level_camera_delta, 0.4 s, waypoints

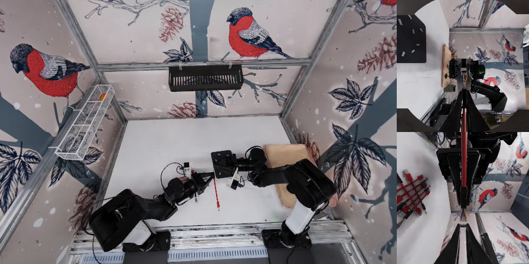R 75 710 383, -100 0 1, 0 -100 1, 12. L 51 709 329, 86 1 52, 1 -100 1, 7. Camera 891, -1 77 64, 100 1 0

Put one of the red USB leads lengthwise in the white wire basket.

R498501501500501499488 L500501500500500500493
